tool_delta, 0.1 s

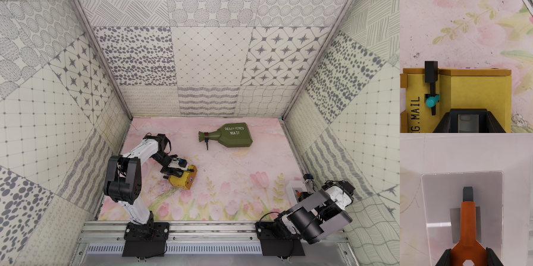R 523 839 253, 2 96 27, 100 -1 -5, 34. L -104 785 375, 60 77 -22, -35 0 -94, 34. Camera 882, 0 77 63, 100 0 0

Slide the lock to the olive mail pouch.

R492496510501499498497 L497500499501500500466
